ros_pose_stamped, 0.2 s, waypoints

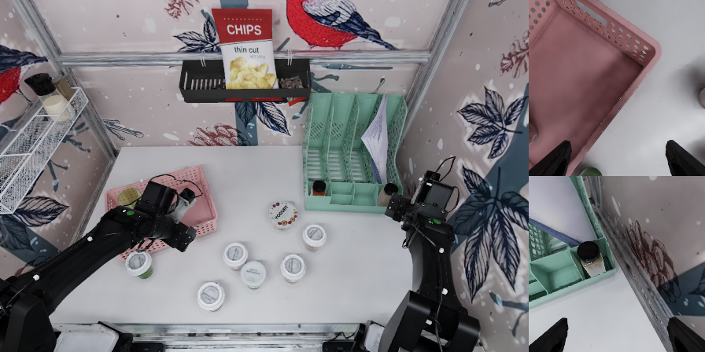R 331 -471 187, 66 -34 -67, -45 -89 0, 84. L 303 188 130, 44 -14 -89, -52 -84 -13, 84. Camera -124 -59 875, 64 0 -76, 0 -100 -1
right_pose: {position: {x: 0.3307, y: -0.4706, z: 0.1867}, orientation: {x: 0.889, y: -0.212, z: 0.395, w: 0.095}}
right_gripper: {position: 0.0845}
left_pose: {position: {x: 0.3032, y: 0.1876, z: 0.1302}, orientation: {x: 0.930, y: -0.280, z: 0.237, w: 0.003}}
left_gripper: {position: 0.0842}

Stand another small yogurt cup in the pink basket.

right_pose: {position: {x: 0.3307, y: -0.4708, z: 0.1866}, orientation: {x: 0.889, y: -0.213, z: 0.395, w: 0.095}}
right_gripper: {position: 0.0849}
left_pose: {position: {x: 0.2809, y: 0.1263, z: 0.1377}, orientation: {x: 0.848, y: -0.482, z: 0.205, w: 0.072}}
left_gripper: {position: 0.0852}
